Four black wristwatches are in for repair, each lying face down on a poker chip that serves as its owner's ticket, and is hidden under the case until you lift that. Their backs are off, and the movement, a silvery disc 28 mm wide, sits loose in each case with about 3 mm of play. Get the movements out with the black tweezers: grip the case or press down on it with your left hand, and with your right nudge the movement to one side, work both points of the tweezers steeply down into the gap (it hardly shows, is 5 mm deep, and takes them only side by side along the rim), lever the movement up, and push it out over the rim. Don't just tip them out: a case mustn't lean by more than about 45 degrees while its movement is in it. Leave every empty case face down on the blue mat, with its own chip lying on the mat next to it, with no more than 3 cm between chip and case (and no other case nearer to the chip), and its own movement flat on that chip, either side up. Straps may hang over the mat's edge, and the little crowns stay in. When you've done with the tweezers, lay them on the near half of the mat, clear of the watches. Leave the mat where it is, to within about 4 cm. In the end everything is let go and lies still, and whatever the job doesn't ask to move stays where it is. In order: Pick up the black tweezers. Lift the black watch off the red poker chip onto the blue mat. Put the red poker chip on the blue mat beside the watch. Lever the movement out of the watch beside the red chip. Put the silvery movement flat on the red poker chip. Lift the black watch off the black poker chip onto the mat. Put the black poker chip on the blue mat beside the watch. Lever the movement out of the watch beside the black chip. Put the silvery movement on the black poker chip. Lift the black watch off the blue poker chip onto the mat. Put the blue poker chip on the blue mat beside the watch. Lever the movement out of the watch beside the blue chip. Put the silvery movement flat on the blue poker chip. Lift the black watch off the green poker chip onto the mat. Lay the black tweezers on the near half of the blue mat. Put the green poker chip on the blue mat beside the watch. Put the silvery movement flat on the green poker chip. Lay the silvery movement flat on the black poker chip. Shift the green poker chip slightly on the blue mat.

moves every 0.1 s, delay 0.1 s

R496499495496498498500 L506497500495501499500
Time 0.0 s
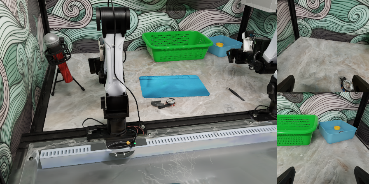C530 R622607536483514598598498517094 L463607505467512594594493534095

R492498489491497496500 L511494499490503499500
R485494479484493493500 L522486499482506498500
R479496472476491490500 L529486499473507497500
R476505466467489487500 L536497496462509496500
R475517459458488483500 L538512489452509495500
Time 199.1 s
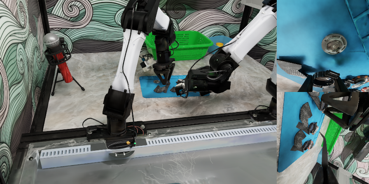C530 R560613476485536592464411529008 L535630497517598489549501587036

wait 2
L498504499
L497509498
L497512498
L497516498
L498513498
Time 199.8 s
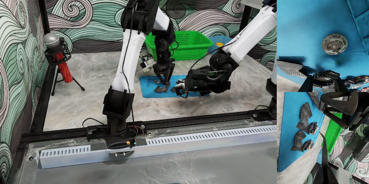C530 R560613476484536592463411528008 L535631497517598489549501587036

L498511499
L498509499
L498509498
L497509498498500501514
L497509497498500501512
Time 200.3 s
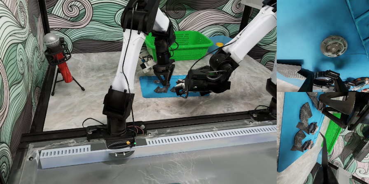C530 R560613476484536592463411528008 L535632497518598490549500587040

L497508497498501501507
L498508497
L499506498
L499505499
L499499499
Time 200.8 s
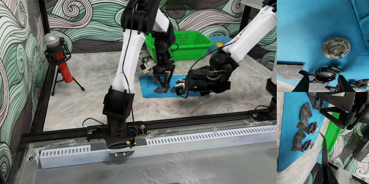C530 R560613476484536592463411528008 L535633496517598489549501587048

L499492499
L500485499
L500480500
L494471504501504501500
L488465507503507501500
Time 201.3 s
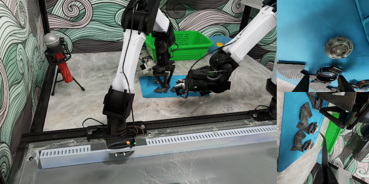C530 R560613476484536592463411528008 L535631496516598487550503587048

L468466515504514502508
L449469521506520504508
L432477527507524506505
L425486529508528507500
L425493530507531508500
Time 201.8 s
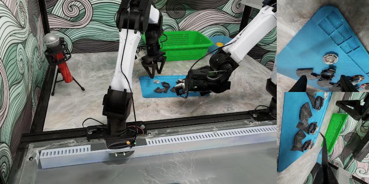C530 R560613476484536592463411528008 L517624505513599491565499576055

L425498531507533508500
L427501532506534508500
L427501531506534508500
L437499528505531507500
L446498524505528507500
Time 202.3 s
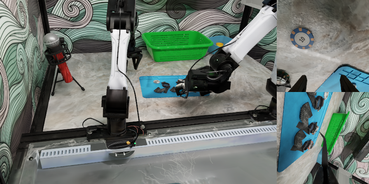C530 R561613476485536592463412528008 L488626518505600496586498551055

L468496514503520505500
L484495507502513504500
L494494504501508503500
L497494504501505502500
L498494504501503502500
